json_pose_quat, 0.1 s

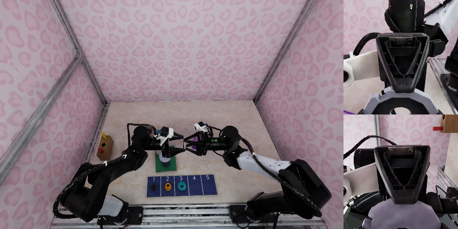R 236 -3 258, 2 100 0, 0 0 -100, 61. L 239 17 256, -1 -100 0, -100 1 0, 61. Camera -115 61 884, 64 0 -77, -1 -100 -1
{"right": {"position": [0.236, -0.003, 0.258], "rotation": [0.708, -0.707, 0.006, -0.005], "gripper": 0.061}, "left": {"position": [0.239, 0.017, 0.256], "rotation": [0.502, 0.496, -0.503, 0.499], "gripper": 0.061}}

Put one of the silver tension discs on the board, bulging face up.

{"right": {"rotation": [0.708, -0.706, 0.007, -0.004], "gripper": 0.056}, "left": {"gripper": 0.058}}
